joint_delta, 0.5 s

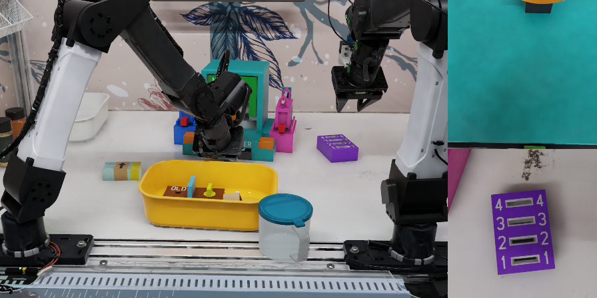R joints 6 83 62 -37 1 0, 362 -268 140, 53 5 -85, 10 -100 0, 43. L joints -49 116 65 0 -26 -30, 372 1 20, 70 -12 -71, -16 -99 1, 36. Camera -704 -27 467, 93 2 -37, 3 -100 0

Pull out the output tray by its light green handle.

R500500500500500500499 L500502507500501510499
